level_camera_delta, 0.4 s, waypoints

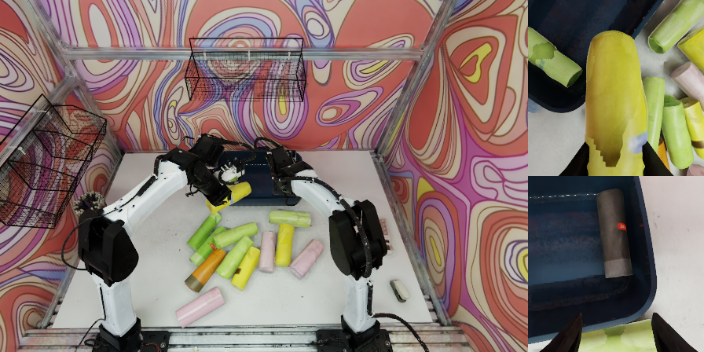R 90 764 573, 15 85 51, 99 -8 -14, 63. L -131 715 502, 28 93 22, 62 0 -78, 38. Camera 885, 0 77 63, 100 0 0

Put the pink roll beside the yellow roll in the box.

R519490351501549514515 L520493587511424484462
